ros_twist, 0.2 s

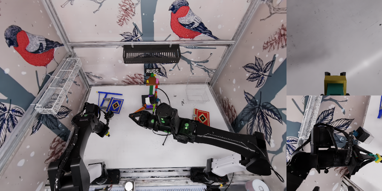R 193 112 347, 42 87 -25, 25 -38 -89, 26. L 232 301 122, 23 -15 -96, -58 -82 -1, 16. Camera -126 65 876, 65 -1 -76, -2 -100 -1

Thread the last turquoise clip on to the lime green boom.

right_twist: {linear: {x: -0.003, y: -0.126, z: 0.012}, angular: {x: 0.00, y: 0.00, z: 0.00}}
right_gripper: {position: 0.026}
left_twist: {linear: {x: -0.061, y: -0.124, z: 0.050}, angular: {x: -0.03, y: -0.02, z: 0.19}}
left_gripper: {position: 0.000}
